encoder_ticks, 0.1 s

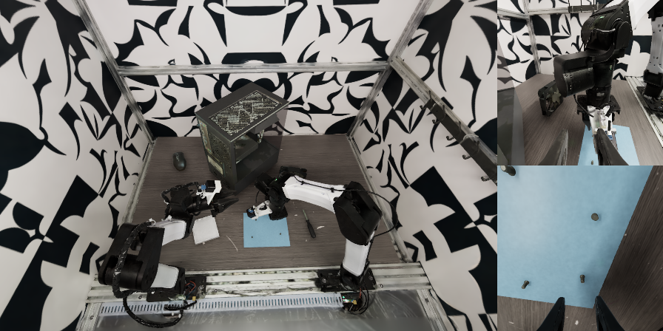R joints 44 110 77 -57 0 -58, 251 -65 52, 0 -1 -100, 98 20 0, 30. L joints -10 84 22 64 68 -1, 262 97 206, 19 -98 -1, -98 -19 0, 30. Camera -105 68 887, 60 -4 -80, -5 -100 1
2550,3299,2919,1399,2053,1391,30,1939,3003,2302,2775,2821,2041,30

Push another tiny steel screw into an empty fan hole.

2547,3319,2903,1433,2050,1387,31,1939,3003,2302,2775,2821,2041,30
